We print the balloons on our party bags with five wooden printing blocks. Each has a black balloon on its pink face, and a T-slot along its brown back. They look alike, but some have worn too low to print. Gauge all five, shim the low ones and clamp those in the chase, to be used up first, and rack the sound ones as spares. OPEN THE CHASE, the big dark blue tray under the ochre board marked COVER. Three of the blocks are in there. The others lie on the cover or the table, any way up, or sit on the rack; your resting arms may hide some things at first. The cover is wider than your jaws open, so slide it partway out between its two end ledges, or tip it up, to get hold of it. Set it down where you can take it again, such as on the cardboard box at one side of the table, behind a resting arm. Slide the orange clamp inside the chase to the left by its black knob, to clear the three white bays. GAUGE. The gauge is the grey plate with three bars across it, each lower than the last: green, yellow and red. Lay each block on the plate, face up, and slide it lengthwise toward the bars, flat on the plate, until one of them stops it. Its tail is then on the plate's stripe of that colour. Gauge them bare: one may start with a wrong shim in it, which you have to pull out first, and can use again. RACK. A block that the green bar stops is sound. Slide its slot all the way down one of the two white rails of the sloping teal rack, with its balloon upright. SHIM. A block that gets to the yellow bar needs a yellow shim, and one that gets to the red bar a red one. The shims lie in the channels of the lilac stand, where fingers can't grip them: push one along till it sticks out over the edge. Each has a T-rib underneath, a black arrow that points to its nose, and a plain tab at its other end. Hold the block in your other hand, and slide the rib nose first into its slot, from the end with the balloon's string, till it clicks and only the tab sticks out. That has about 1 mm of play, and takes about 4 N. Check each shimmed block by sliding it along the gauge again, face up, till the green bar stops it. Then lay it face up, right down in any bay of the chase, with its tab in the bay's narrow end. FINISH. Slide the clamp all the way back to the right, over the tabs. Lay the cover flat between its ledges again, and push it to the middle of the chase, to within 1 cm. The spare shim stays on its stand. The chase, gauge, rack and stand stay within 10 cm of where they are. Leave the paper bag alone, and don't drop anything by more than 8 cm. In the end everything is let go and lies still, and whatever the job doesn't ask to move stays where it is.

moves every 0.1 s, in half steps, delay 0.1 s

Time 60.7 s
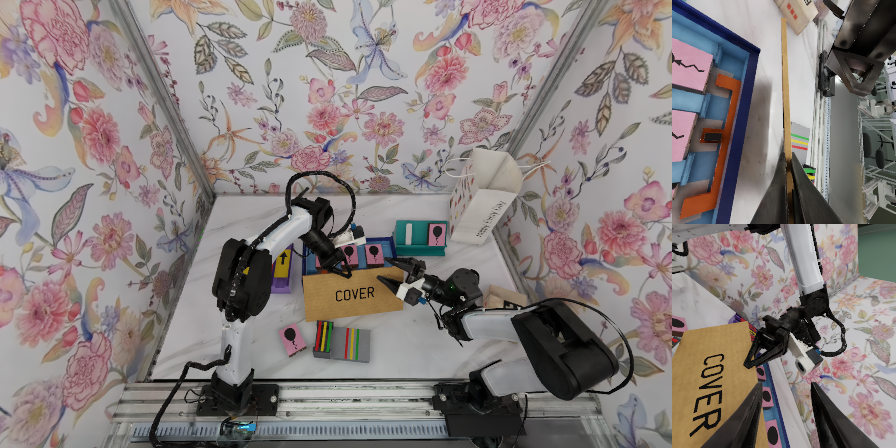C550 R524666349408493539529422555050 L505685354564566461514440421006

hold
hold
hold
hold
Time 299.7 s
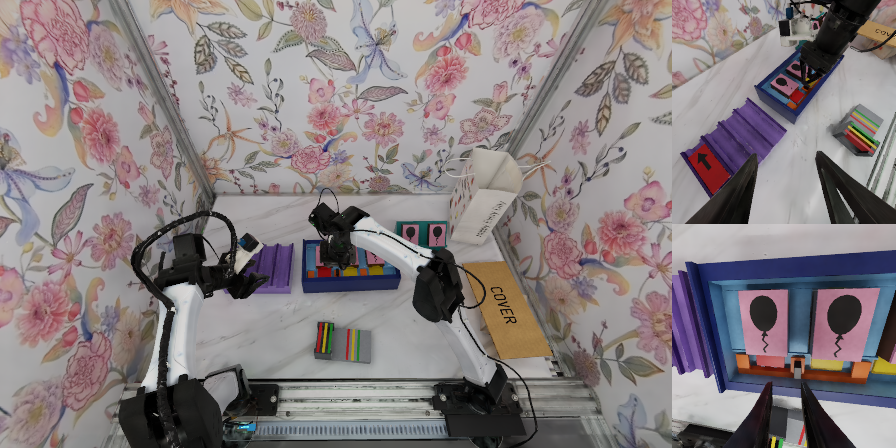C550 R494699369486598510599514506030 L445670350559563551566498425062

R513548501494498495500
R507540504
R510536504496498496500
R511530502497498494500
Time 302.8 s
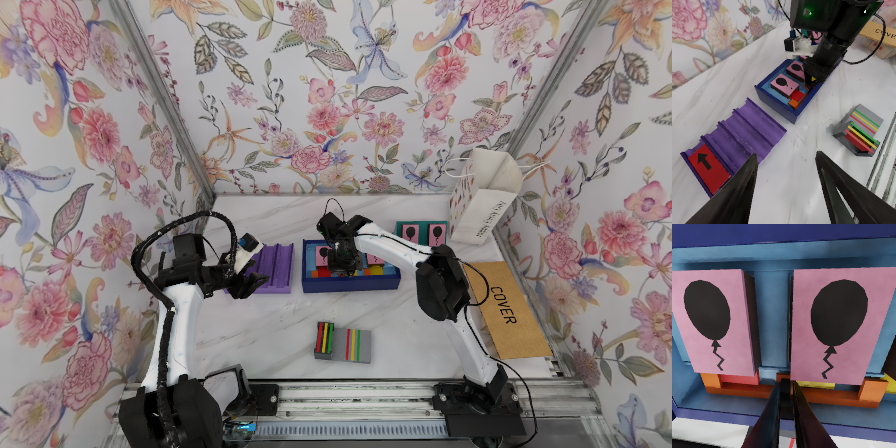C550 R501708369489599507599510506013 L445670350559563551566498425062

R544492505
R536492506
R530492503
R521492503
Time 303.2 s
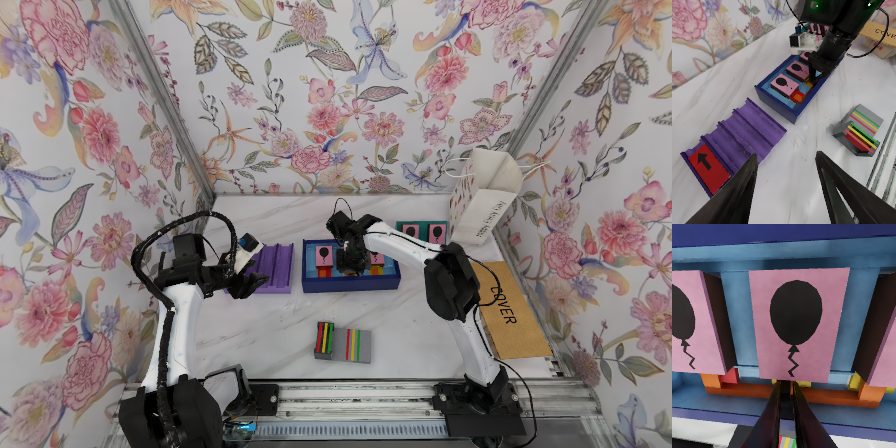C550 R506708369489599506599510506013 L445670350559563551566498425062

R516492504
R511492502
R511492502
R511492502
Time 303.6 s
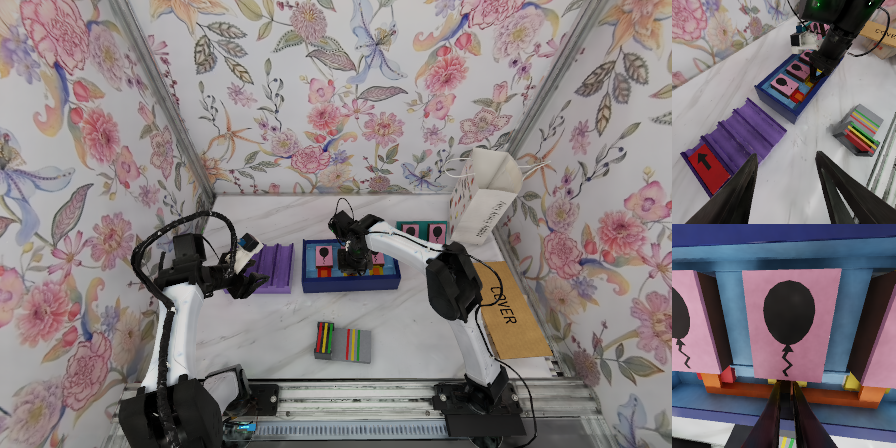C550 R507708369489599506599511507013 L445670350559563551566498425062

R511492502
R511492502
R510492504
R509492502
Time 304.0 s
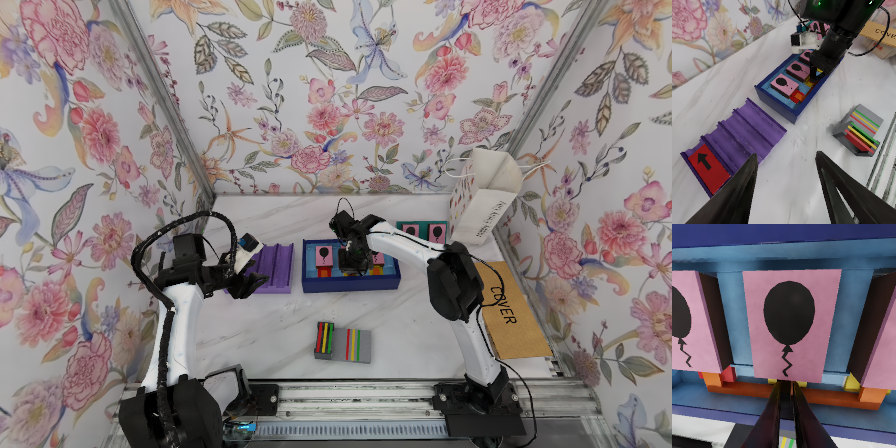C550 R507708369487599506599512507013 L445670350559563551566498425062

R509492502
R509492502
R509492502
R509494502
R509494502
R503492503503502497517
R499492501503502497517
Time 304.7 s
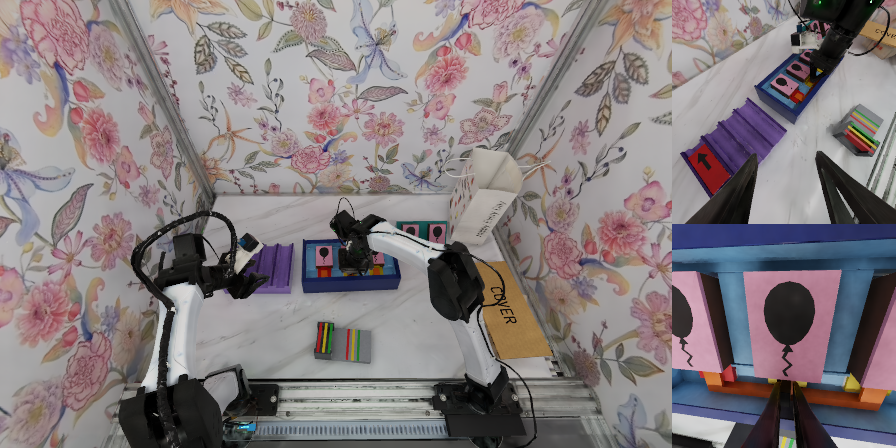C550 R508708370487599507599512507017 L445670350559563551566498425062

R493494499501502499509
R483496495
R483472495
R483450495
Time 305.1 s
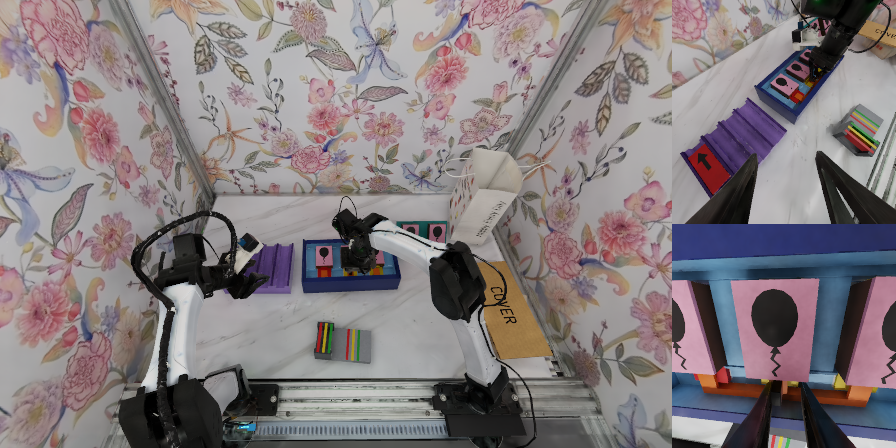C550 R509707370489599507599511506030 L445670350559563551566498425062

R507422487501500493522
R530410479502502486522
R579428459506504467512
R617448444506506452500
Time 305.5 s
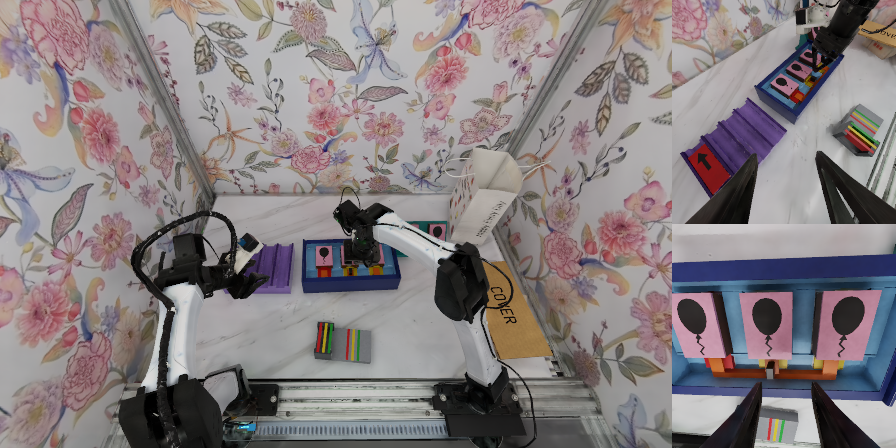C550 R514696371495599510600504504051 L445670350559563551566498425062

R645472435507506439500
R656488434507504433500
R657496438507502430500
R656496443510500430500
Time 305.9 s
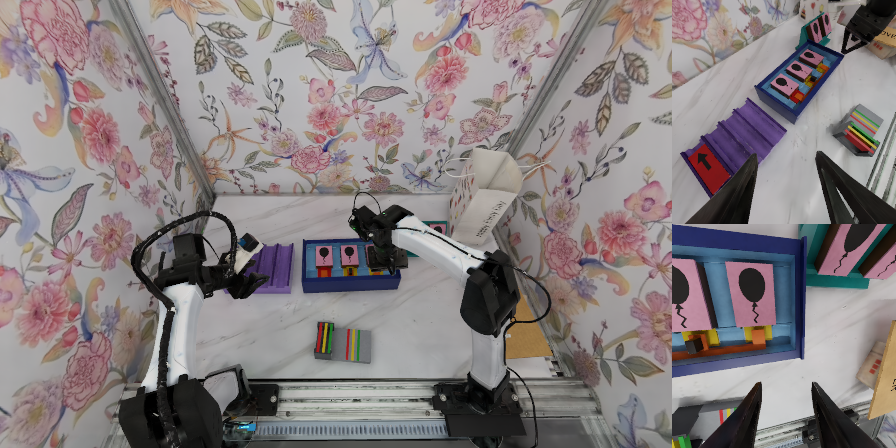C550 R539690361525596514597474502052 L445670350559563551566498425062

R655496444511498432500
R653498446511494432500
R651498446511492432500
R648498449513488430500
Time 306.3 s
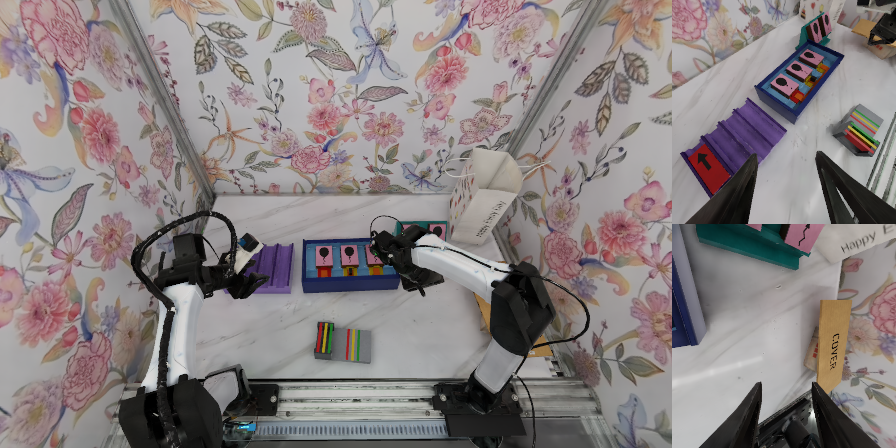C550 R567689350557580517581442502052 L445670350559563551566498425062

R647498450511482429500
R644500453511478429500
R595522476512480443500
R547544499511482456500
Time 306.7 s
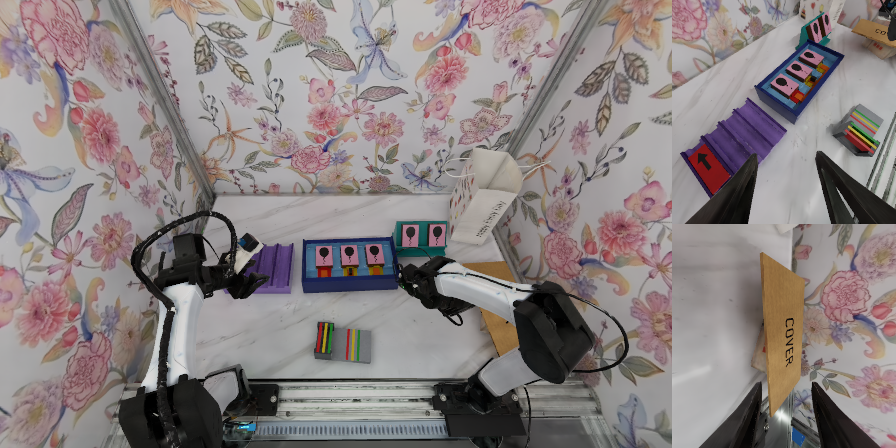C550 R595690337581554521554416505052 L445670350559563551566498425062

R502552521510486471500
R487554523509490481500
R481536518512494492500
R481522512510496498500
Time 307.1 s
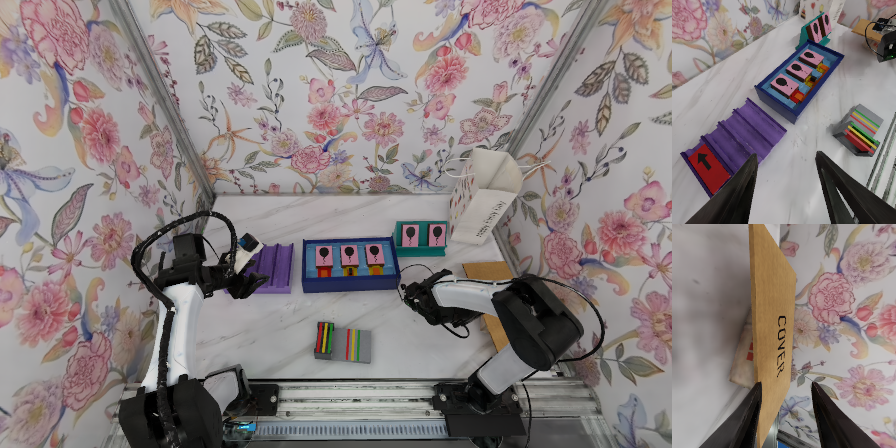C550 R601696337589539526538408507052 L445670350559563551566498425062

R482514508507496501500
R485514505
R485514505
R486514503
